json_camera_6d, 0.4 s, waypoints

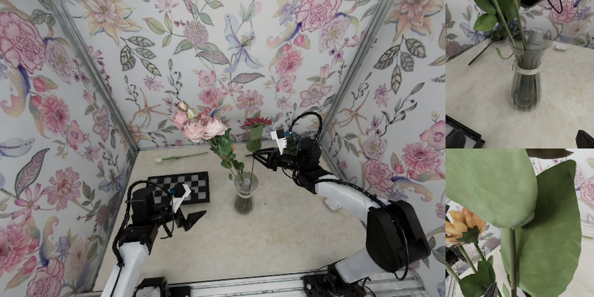R 131 22 719, -93 -21 31, 36 -26 90, 32. L -93 193 665, 83 -19 52, 52 60 -61, 95. Camera 832, -3 -69 -72
{"right": {"position": [0.131, 0.022, 0.719], "rotation": [0.110, -0.942, -0.316, 0.361, -0.258, 0.896], "gripper": 0.032}, "left": {"position": [-0.093, 0.193, 0.665], "rotation": [0.196, -0.780, -0.594, 0.519, 0.597, -0.612], "gripper": 0.095}}

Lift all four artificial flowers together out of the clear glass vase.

{"right": {"position": [0.131, 0.021, 0.719], "rotation": [0.110, -0.942, -0.316, 0.361, -0.258, 0.896], "gripper": 0.022}, "left": {"position": [-0.093, 0.193, 0.665], "rotation": [0.196, -0.780, -0.595, 0.519, 0.597, -0.612], "gripper": 0.095}}
